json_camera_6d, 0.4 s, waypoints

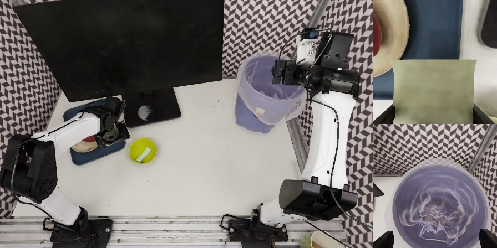R 317 -167 684, -1 -34 94, 100 0 1, 92. L -292 65 906, -14 33 93, 90 -36 26, 74. Camera 861, 1 -55 -84
{"right": {"position": [0.317, -0.167, 0.684], "rotation": [0.002, -0.940, -0.341, 1.000, 0.000, 0.008], "gripper": 0.092}, "left": {"position": [-0.292, 0.065, 0.906], "rotation": [-0.416, -0.874, 0.249, 0.899, -0.355, 0.256], "gripper": 0.074}}

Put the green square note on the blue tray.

{"right": {"position": [0.317, -0.166, 0.684], "rotation": [0.003, -0.940, -0.340, 1.000, 0.000, 0.009], "gripper": 0.092}, "left": {"position": [-0.292, 0.083, 0.934], "rotation": [-0.424, -0.874, 0.238, 0.894, -0.363, 0.261], "gripper": 0.067}}
